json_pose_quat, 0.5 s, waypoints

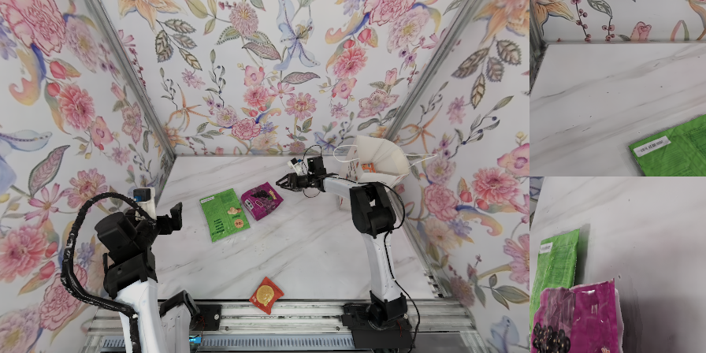R 498 -17 67, 16 90 -40, 35 -43 -83, 51. L 267 375 259, 94 0 -34, 0 -100 0, 94. Camera -61 59 799, 64 0 -77, 0 -100 0
{"right": {"position": [0.498, -0.017, 0.067], "rotation": [0.522, -0.830, -0.108, -0.164], "gripper": 0.051}, "left": {"position": [0.267, 0.375, 0.259], "rotation": [0.000, 0.819, 0.000, 0.574], "gripper": 0.094}}

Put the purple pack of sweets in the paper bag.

{"right": {"position": [0.491, -0.011, 0.046], "rotation": [0.532, -0.829, -0.103, -0.142], "gripper": 0.052}, "left": {"position": [0.267, 0.374, 0.259]}}
